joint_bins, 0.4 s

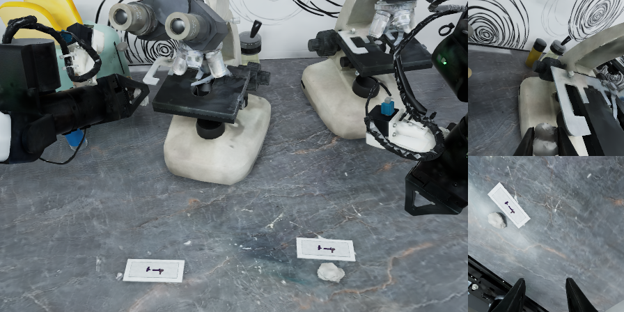R joints 7 73 61 -72 -6 -37, 217 -254 143, 11 12 -99, 71 -70 -1, 46. L joints -10 94 49 22 26 -20, 442 157 160, 74 -57 -36, -37 -79 48, 22. Camera -59 3 553, 66 -1 -75, -4 -100 -2

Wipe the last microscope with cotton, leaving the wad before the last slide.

128 128 128 128 128 128 123 122 123 135 120 118 176 41
